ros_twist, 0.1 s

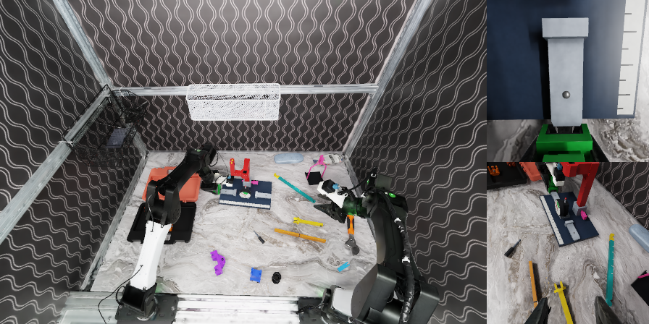R 299 -286 224, 47 68 -57, 87 -47 16, 41. L 474 122 31, -2 -26 -97, -99 11 -1, 38. Camera -82 -44 870, 66 4 -75, 3 -100 -3

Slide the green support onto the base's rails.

right_twist: {linear: {x: 0.000, y: 0.000, z: 0.000}, angular: {x: 0.00, y: 0.00, z: 0.00}}
right_gripper: {position: 0.041}
left_twist: {linear: {x: -0.003, y: -0.017, z: 0.000}, angular: {x: 0.00, y: -0.03, z: -0.07}}
left_gripper: {position: 0.000}
